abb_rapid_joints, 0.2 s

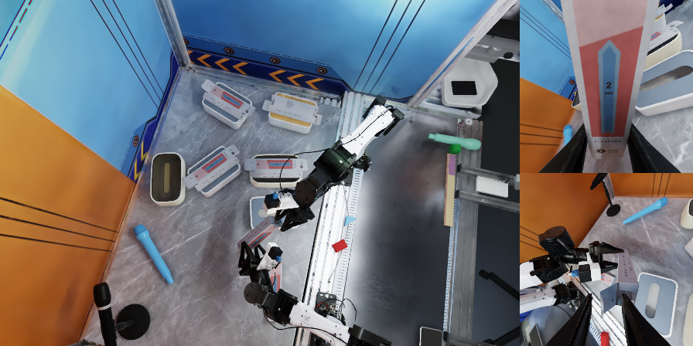R joints 57 81 88 -46 -1 32, 218 34 308, 42 65 -63, 54 -74 -41, 39. L joints -14 72 32 16 45 59, 300 109 176, 46 -84 -28, -74 -19 -64, 48. Camera 250 190 1299, 6 -28 -96, -98 -20 0
T_ROB_R: MoveAbsJ [57.4,81.5,87.5,-45.7,-0.6,31.9], vmax, fine, tool0;
T_ROB_R: g_MoveTo 39.1;
T_ROB_L: MoveAbsJ [-13.6,71.6,31.7,16.4,45.0,59.0], vmax, fine, tool0;
T_ROB_L: g_MoveTo 48.0;

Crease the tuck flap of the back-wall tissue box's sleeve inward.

T_ROB_R: MoveAbsJ [57.4,82.5,87.4,-47.1,0.0,32.0], vmax, fine, tool0;
T_ROB_R: g_MoveTo 39.6;
T_ROB_L: g_MoveTo 36.5;
